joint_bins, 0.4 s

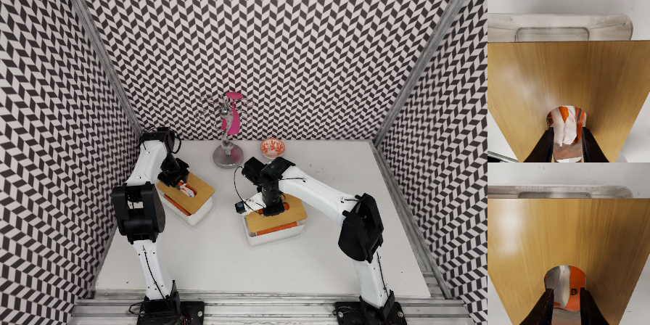R joints 47 120 111 -77 5 -58, 300 -9 122, 10 -2 -100, 96 25 9, 28. L joints 4 118 108 -77 7 -47, 407 318 124, 4 -12 -99, 79 -61 11, 28. Camera -118 69 890, 63 1 -77, 0 -100 -1

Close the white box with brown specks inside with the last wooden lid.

130 128 125 130 129 130 105 132 134 134 125 129 131 104
